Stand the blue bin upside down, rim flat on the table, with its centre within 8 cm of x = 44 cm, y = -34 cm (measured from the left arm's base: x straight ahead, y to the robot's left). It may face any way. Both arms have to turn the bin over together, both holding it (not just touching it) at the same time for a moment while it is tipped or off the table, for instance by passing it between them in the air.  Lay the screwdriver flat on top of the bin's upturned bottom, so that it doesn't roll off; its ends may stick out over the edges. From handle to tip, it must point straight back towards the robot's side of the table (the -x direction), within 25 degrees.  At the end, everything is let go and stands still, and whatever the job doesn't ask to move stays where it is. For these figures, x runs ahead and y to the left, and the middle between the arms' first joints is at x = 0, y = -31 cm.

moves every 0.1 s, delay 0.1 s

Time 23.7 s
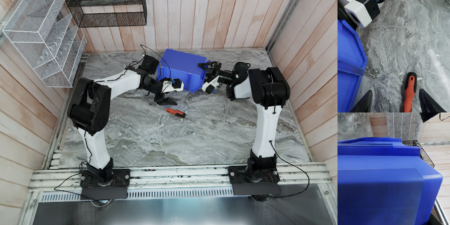C559 R530677416406494535506400501054 L507685380576565494480514403065

R505532500500503498490 L495519472487513510500
R505528500498502499490 L495517475488511509500
R505528500497502500490 L495517478489509508500
R505528500495502500490 L495517478489508508500
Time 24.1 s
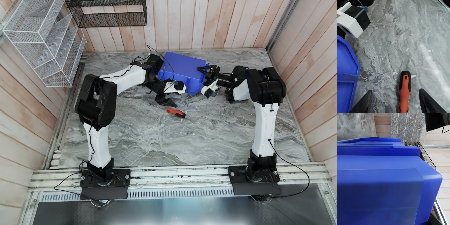C559 R530681416406494534505400496054 L507687378572568485470510405065

R505527500495502500490 L495516479489508508500
R505525501495503500490 L495515480489508508500
R505523501495503500490 L495514481490506507500
R505521501495503500490 L494513480490504506500
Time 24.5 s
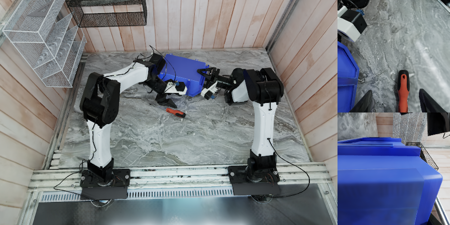C559 R530684416406494534505400496054 L508688378568570480465508407065

R505519501495503500490 L494512480490503506500
R505519502495503500490 L495512481490503505500
R505519502494503500490 L495511482491503505500
R505520502494503500490 L496510484492502504500
